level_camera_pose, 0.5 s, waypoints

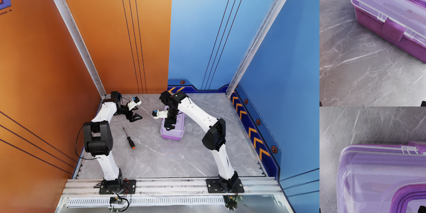R 56 717 475, -13 99 4, 15 -2 99, 93. L -150 715 555, 72 64 27, 41 -8 -91, 92. Camera 873, 0 76 65, 100 1 0
R514679369487599504515498599093 L462679389572564527541492409092

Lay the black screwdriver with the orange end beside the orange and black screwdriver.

R500673361479597515539495592093 L429670380526571566595495468093
